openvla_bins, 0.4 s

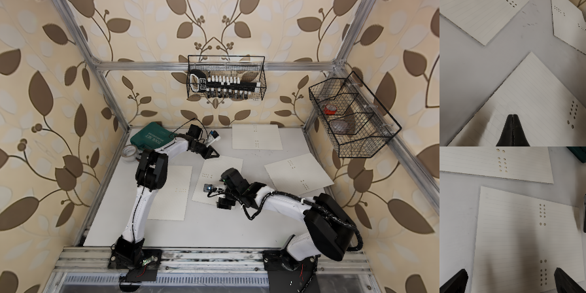R 1 201 862, -48 16 87, 16 -95 26, 91. L -14 49 1052, 79 36 50, 38 35 -86, 0. Camera 884, -1 -64 -77

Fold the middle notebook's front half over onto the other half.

129 129 136 106 128 132 254 128 128 128 127 128 128 0
